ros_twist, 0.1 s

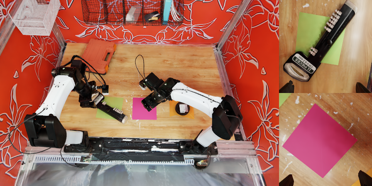R 220 -54 114, 20 21 -96, 66 -75 -3, 86. L 211 245 152, 2 -28 -96, -100 -8 0, 87. Camera -180 11 937, 48 0 -88, 1 -100 1

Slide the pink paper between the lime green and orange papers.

right_twist: {linear: {x: 0.028, y: -0.102, z: 0.109}, angular: {x: -0.17, y: 0.22, z: -1.10}}
right_gripper: {position: 0.087}
left_twist: {linear: {x: 0.000, y: 0.000, z: 0.000}, angular: {x: 0.00, y: 0.00, z: 0.00}}
left_gripper: {position: 0.087}
